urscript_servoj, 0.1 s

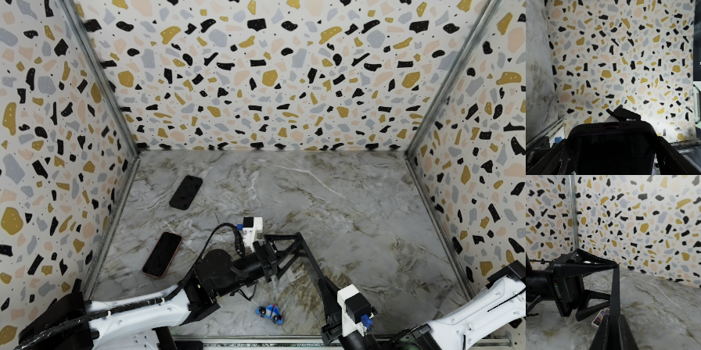R joints 115 52 35 9 90 4, 74 -71 310, 91 40 2, 40 -91 7, 9. L joints -58 64 24 45 8 -89, 171 -21 277, 40 -91 10, -8 8 99, 74. Camera -138 62 889, 65 -1 -76, 0 -100 1
servoj([2.0071, 0.9101, 0.6166, 0.1642, 1.5760, 0.0680]) # right
rq_move(231) # right
servoj([-1.0062, 1.1194, 0.4216, 0.7927, 0.1469, -1.5529]) # left
rq_move(50) # left

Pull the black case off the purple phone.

servoj([2.0353, 0.9363, 0.6204, 0.1768, 1.5518, 0.0738]) # right
rq_move(255) # right
servoj([-1.0105, 1.1474, 0.4500, 0.7832, 0.1429, -1.5445]) # left
rq_move(79) # left
